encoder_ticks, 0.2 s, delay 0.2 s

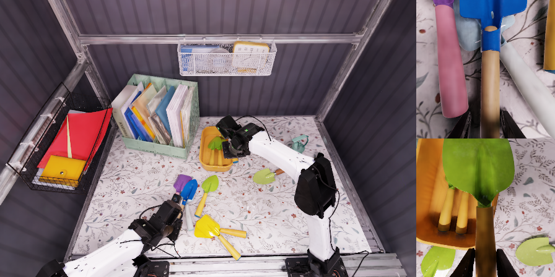R joints 37 119 108 -58 17 28, 415 -50 141, 43 -2 -90, 9 -99 6, 23. L joints -39 52 15 -25 -10 -14, 169 200 15, 44 -16 -88, -37 -93 -2, 34. Camera -111 66 883, 63 -1 -78, -2 -100 -1
2473,3406,3275,1388,2236,2366,23,1604,2635,2213,1759,1934,1891,34

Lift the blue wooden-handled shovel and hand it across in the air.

2525,3629,3484,1422,2285,2536,0,1612,2642,2215,1776,1953,1905,0
